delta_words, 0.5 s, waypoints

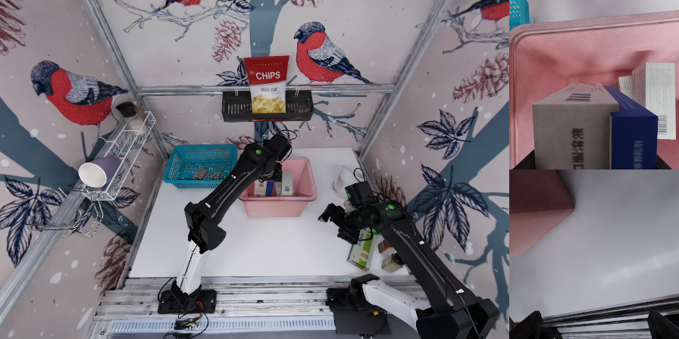R 271 702 327, -32 91 26, 76 41 -50, 86. L 37 630 513, 2 86 51, 100 3 -9, 68. Camera 886, 0 76 65, 100 0 0

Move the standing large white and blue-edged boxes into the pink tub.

R up 1 tipaway 0 open 1 L right 5 down 60 away 20 tipnear 8 ccw 6 tipright 4 close 11
